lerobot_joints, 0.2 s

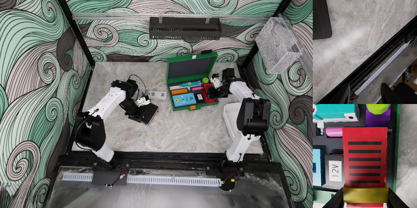R joints -2 110 81 -42 -13 -11, 431 -278 73, 32 21 -92, 22 -96 -15, 59. L joints -18 92 74 -81 34 10, 204 137 151, -30 -48 -82, -34 -75 57, 45. Camera -159 45 956, 50 3 -86, 3 -100 -1
{"right_j1.pos": -1.7, "right_j2.pos": 110.5, "right_j3.pos": 80.7, "right_j4.pos": -41.9, "right_j5.pos": -12.9, "right_j6.pos": -10.6, "right_grip.pos": 64, "left_j1.pos": -18.2, "left_j2.pos": 92.3, "left_j3.pos": 73.6, "left_j4.pos": -80.9, "left_j5.pos": 33.9, "left_j6.pos": 10.0, "left_grip.pos": 49}

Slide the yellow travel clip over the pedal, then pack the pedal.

{"right_j1.pos": -1.8, "right_j2.pos": 112.1, "right_j3.pos": 80.3, "right_j4.pos": -42.6, "right_j5.pos": -11.3, "right_j6.pos": -11.1, "right_grip.pos": 51, "left_j1.pos": -18.2, "left_j2.pos": 92.3, "left_j3.pos": 73.6, "left_j4.pos": -80.9, "left_j5.pos": 33.9, "left_j6.pos": 10.0, "left_grip.pos": 49}
